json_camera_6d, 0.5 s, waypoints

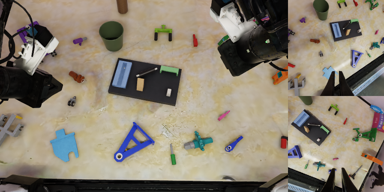R 190 -86 516, -5 1 100, 87 -49 5, 15. L -201 -22 534, 39 1 92, 86 34 -37, 9. Camera 712, -1 -41 -91
{"right": {"position": [0.190, -0.086, 0.516], "rotation": [-0.491, -0.871, -0.019, 0.869, -0.492, 0.049], "gripper": 0.015}, "left": {"position": [-0.201, -0.022, 0.534], "rotation": [0.318, -0.940, -0.120, 0.865, 0.340, -0.370], "gripper": 0.009}}

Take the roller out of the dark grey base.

{"right": {"position": [0.093, -0.116, 0.610], "rotation": [-0.946, -0.310, -0.098, 0.270, -0.918, 0.290], "gripper": 0.025}, "left": {"position": [-0.198, -0.038, 0.538], "rotation": [0.337, -0.620, -0.709, 0.467, 0.764, -0.446], "gripper": 0.008}}
